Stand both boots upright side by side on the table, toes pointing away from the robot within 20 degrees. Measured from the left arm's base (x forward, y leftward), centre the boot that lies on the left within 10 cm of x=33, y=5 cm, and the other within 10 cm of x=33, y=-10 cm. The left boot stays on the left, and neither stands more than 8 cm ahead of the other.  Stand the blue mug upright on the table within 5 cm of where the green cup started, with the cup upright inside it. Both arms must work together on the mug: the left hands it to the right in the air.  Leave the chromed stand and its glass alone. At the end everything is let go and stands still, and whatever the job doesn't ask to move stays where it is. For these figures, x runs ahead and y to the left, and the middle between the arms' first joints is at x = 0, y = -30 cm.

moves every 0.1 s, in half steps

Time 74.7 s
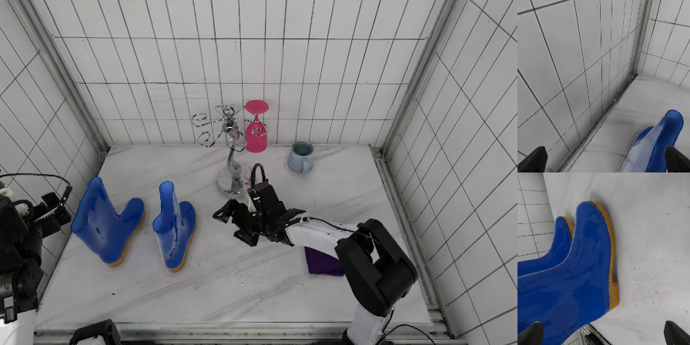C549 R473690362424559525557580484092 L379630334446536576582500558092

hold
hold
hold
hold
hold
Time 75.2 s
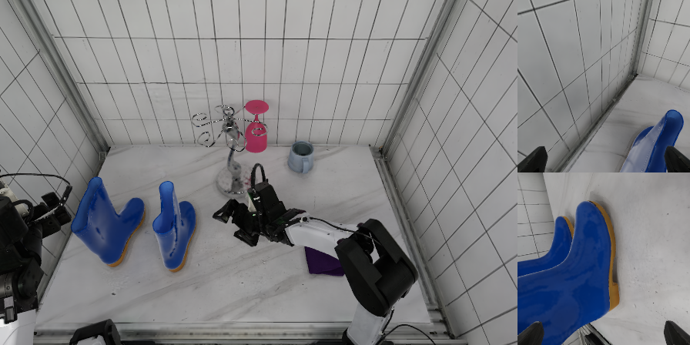C549 R473690362424559525557580484092 L379630334446536576582500558092

done
